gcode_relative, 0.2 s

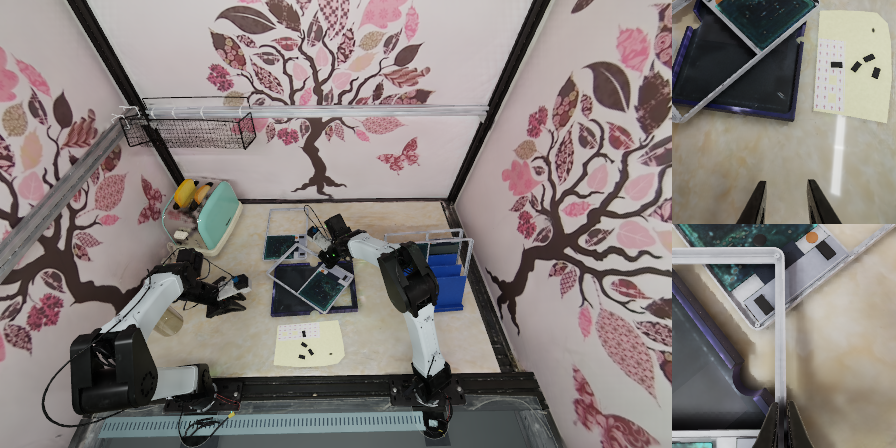R 422 -18 40, 29 44 -85, 80 -60 -4, 6. L 222 224 111, 10 -60 -79, -98 -18 1, 28. Camera -127 -62 892, 64 0 -77, -2 -100 -1

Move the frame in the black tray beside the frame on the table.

T1 G91 G1 X14.2 Y-12.2 Z0.2 A0.1 B0.0 C-7.6 S0.0
T2 G91 G1 X0.0 Y0.0 Z0.0 A0.0 B0.0 C0.0 S28.3
